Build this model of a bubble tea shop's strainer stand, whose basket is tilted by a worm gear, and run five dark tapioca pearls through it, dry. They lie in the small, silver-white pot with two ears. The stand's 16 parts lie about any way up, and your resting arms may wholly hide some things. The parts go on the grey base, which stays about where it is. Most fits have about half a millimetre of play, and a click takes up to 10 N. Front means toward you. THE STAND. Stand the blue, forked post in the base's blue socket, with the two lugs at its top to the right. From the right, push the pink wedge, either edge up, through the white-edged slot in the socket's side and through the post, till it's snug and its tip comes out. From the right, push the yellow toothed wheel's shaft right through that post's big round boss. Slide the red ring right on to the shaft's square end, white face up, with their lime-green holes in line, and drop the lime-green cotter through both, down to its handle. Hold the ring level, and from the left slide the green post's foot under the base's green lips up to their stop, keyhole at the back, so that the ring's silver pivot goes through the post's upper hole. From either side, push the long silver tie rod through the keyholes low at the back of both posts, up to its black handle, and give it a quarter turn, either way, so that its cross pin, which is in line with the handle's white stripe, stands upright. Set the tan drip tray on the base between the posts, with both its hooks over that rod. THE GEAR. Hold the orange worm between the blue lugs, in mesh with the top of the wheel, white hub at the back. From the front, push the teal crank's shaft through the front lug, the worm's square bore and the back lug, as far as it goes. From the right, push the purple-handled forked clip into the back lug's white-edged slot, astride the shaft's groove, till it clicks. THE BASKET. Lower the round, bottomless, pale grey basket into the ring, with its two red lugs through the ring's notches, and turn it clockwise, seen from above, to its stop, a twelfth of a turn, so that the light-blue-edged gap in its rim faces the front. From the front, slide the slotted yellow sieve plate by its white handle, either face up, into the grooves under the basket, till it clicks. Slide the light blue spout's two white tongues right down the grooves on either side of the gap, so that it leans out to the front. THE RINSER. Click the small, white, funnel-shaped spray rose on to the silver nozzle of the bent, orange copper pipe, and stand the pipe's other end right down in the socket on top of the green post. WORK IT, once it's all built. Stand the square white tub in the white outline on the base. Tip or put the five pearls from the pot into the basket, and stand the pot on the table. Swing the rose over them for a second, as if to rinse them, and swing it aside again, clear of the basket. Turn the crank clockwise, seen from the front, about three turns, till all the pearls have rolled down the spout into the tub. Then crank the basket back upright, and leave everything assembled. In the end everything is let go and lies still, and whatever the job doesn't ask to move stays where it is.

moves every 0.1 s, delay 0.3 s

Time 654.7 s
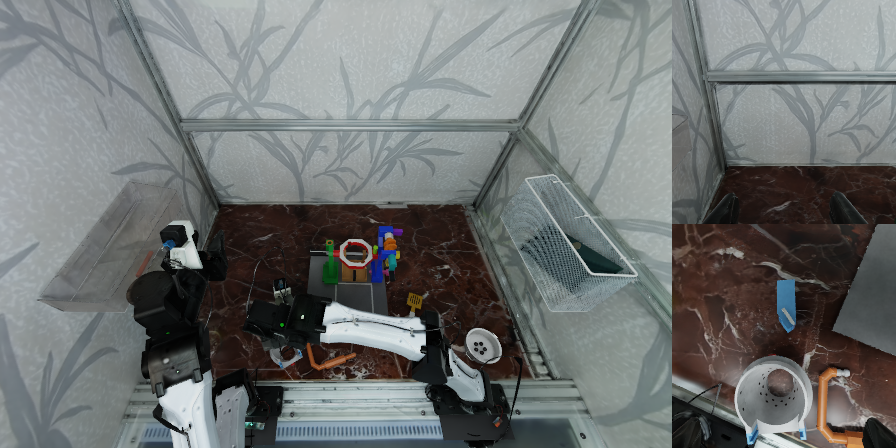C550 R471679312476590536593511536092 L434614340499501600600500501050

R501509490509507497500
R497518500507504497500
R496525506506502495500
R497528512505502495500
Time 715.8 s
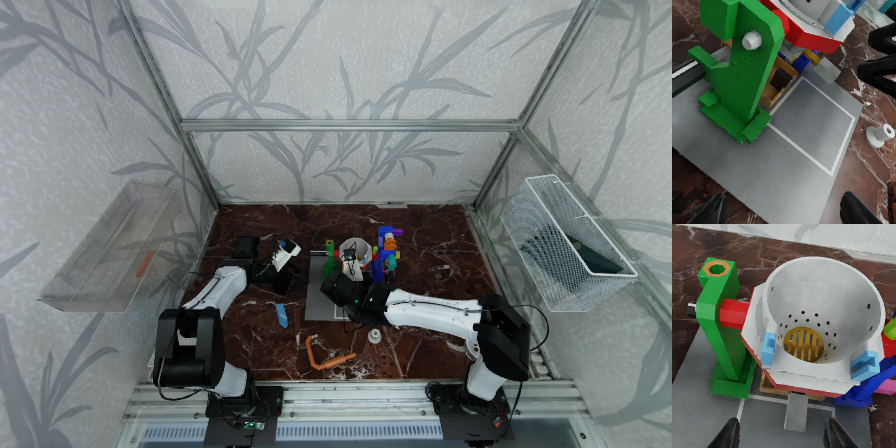C550 R515682354496558581599490512049 L477688354579556524551461423062

R512469491488482496500 L492485487483488507500
R514465489490480498500 L491486485481487508500
R515464486491477500500 L490487483479486509500
R518467485492476501500 L488488483477485510500
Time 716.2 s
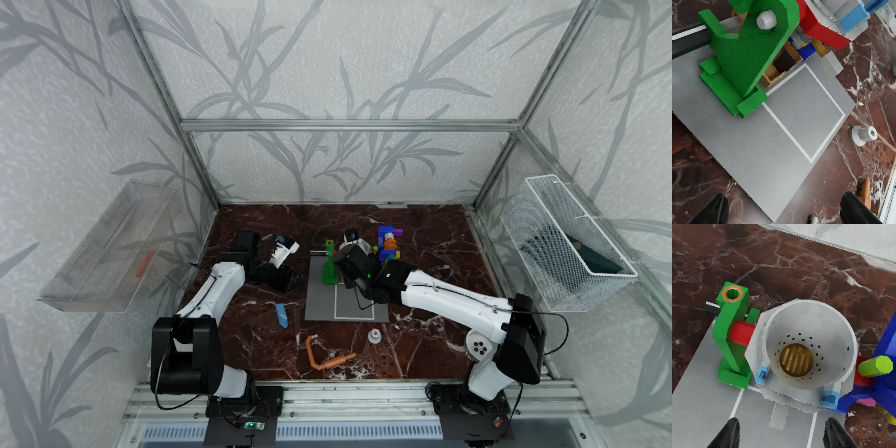C550 R518670357487568572595488528049 L476685351573565520561451438062

R520468485494476503500 L487490482477484511500
R517475481495473504500 L486495482476484512500
R513480478496471505500 L486499482475484512500
R513481479499473505500 L486502485476484513500
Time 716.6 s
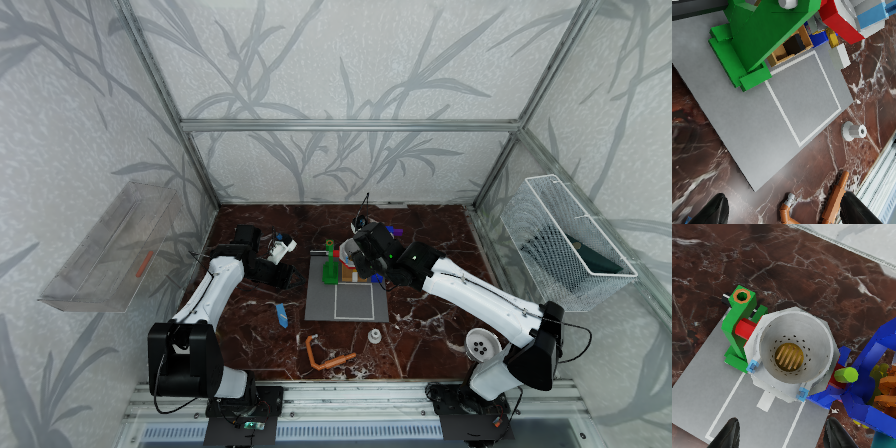C550 R522661357477573565590491542049 L474682348567573516570446453062

R515483481501477505500 L485505487476484513500
R510491483500483504500 L485508488476485514500
R503497485499488502500 L484509489477485514500
R497502487498491501500 L484511490477486514500
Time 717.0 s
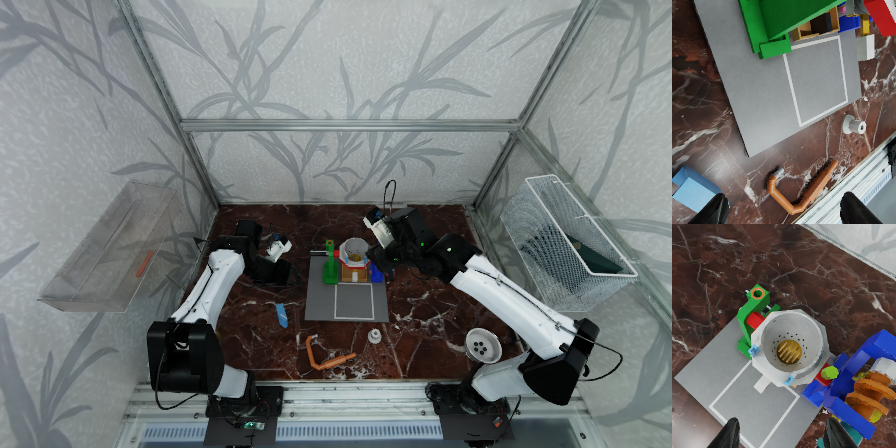C550 R530652355459572556579496562049 L471681345556582508582447478062

R497504488498494501500 L484511491478486515500
R499504490498496501500 L484512492478486516500
R499503491498497501500 L485513492478486516500
R500499493 L484514491478487517500
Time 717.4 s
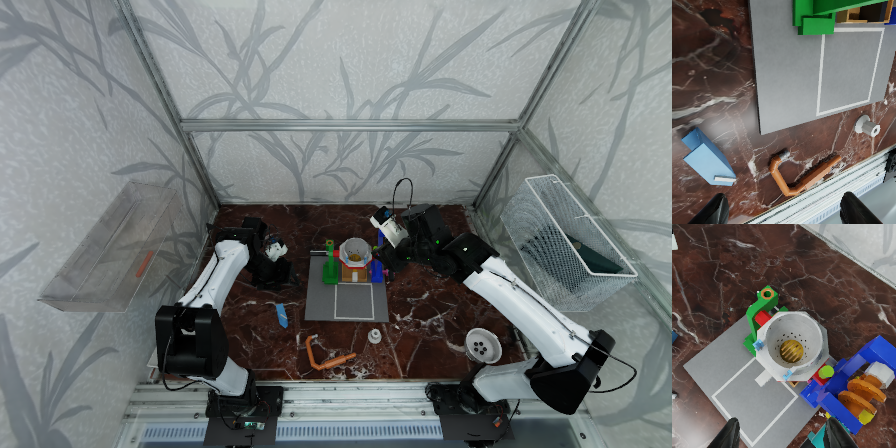C550 R532650354453570553573497569049 L467685344546589497589454500062

R500497495 L483514491478487518500
R500498497 L482513490479488519500
L481512489479488520500
R500502500 L482511489480489520500
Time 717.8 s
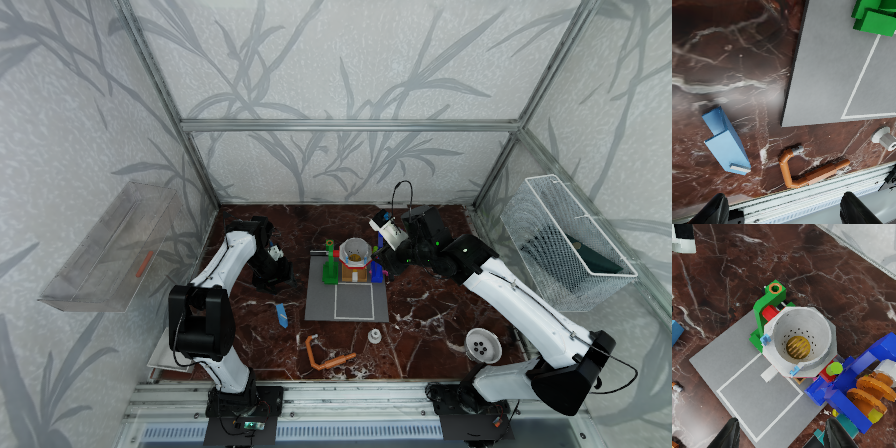C550 R532651352451571551571498570049 L464690344535592484593468519062

R500502500 L482510490480489520500
R500502500 L484511491483491519500
L485510492486492517500
L487508492488494515500
